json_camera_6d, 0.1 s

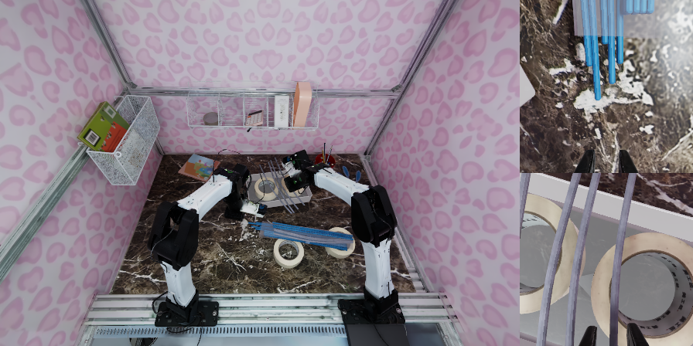R 138 53 985, -24 22 95, 89 -34 30, 21. L -76 175 859, 14 66 74, -18 75 -63, 18. Camera 871, 0 -64 -77
{"right": {"position": [0.138, 0.053, 0.985], "rotation": [-0.393, -0.912, 0.118, 0.889, -0.343, 0.303], "gripper": 0.021}, "left": {"position": [-0.076, 0.175, 0.859], "rotation": [0.974, 0.046, -0.223, -0.181, 0.752, -0.634], "gripper": 0.018}}

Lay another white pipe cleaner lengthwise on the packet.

{"right": {"position": [0.139, 0.069, 0.999], "rotation": [-0.393, -0.911, 0.125, 0.890, -0.342, 0.303], "gripper": 0.021}, "left": {"position": [-0.076, 0.175, 0.859], "rotation": [0.974, 0.046, -0.223, -0.181, 0.752, -0.634], "gripper": 0.018}}
